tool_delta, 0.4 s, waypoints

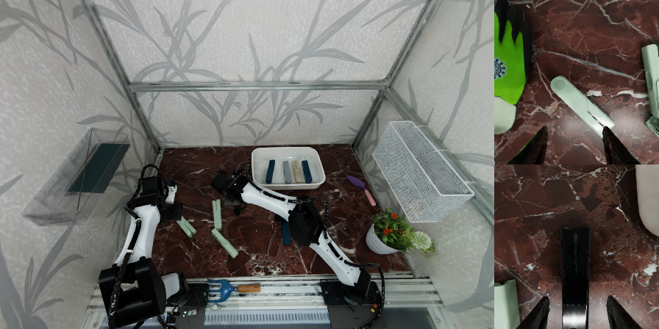R -47 823 489, 0 89 46, 100 -1 1, 53. L -298 762 386, 0 93 38, 100 0 0, 53. Camera 882, -1 77 64, 100 1 0

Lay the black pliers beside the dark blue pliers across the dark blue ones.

R505498498500503501501 L505494498500504499501
